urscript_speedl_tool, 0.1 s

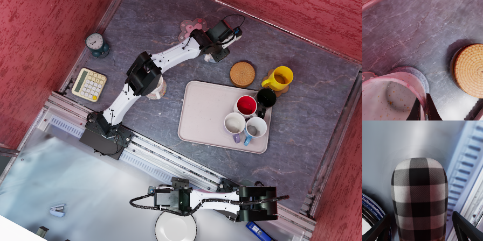R -25 1261 -53, -18 98 3, 18 0 98, 88. L 176 1211 540, 44 86 25, 50 -1 -87, 10. Camera 1299, 0 98 19, 100 0 0

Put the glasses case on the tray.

speedl(in_tool([0.000, 0.000, 0.000, 0.00, 0.00, 0.00]), a=5) # right
rq_move(17) # right
speedl(in_tool([0.000, 0.000, 0.000, 0.00, 0.00, 0.00]), a=5) # left
rq_move(249) # left
